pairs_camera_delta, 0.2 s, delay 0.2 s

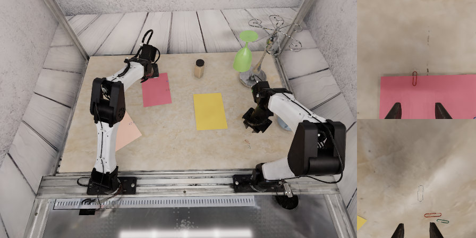R 324 43 836, 3 48 88, 71 60 -36, 29. L -154 -245 1005, -5 -12 99, 99 -14 4, 34. Camera 825, -2 -47 -88

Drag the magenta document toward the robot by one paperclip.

R: position x=+0 y=+0 z=+0 rotation rx=-0.1 ry=+0.1 rz=+0.1 grip=+1 | L: position x=-8 y=-9 z=+22 rotation rx=+1.3 ry=-1.3 rz=+0.4 grip=-1
